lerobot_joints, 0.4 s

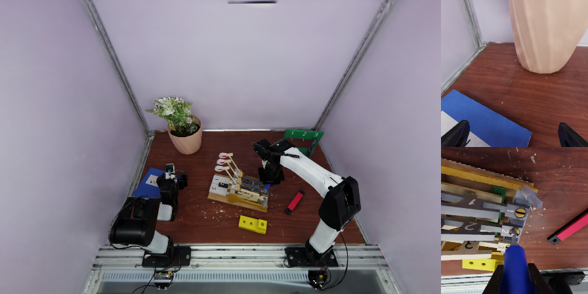R joints 32 101 90 -81 2 31, 270 -142 145, -2 -4 -100, 1 -100 4, 23. L joints -3 87 13 58 -14 1, 358 325 95, 94 19 -28, 17 -98 -8, 86. Camera -123 67 884, 64 1 -77, 0 -100 -1
{"right_j1.pos": 32.1, "right_j2.pos": 101.2, "right_j3.pos": 90.5, "right_j4.pos": -81.0, "right_j5.pos": 1.5, "right_j6.pos": 30.6, "right_grip.pos": 26, "left_j1.pos": -3.5, "left_j2.pos": 86.7, "left_j3.pos": 12.7, "left_j4.pos": 57.8, "left_j5.pos": -13.7, "left_j6.pos": 1.2, "left_grip.pos": 100}

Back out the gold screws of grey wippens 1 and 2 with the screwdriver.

{"right_j1.pos": 33.8, "right_j2.pos": 99.8, "right_j3.pos": 89.0, "right_j4.pos": -79.3, "right_j5.pos": 3.8, "right_j6.pos": -25.3, "right_grip.pos": 14, "left_j1.pos": -3.5, "left_j2.pos": 86.7, "left_j3.pos": 12.7, "left_j4.pos": 57.8, "left_j5.pos": -13.7, "left_j6.pos": 1.2, "left_grip.pos": 100}
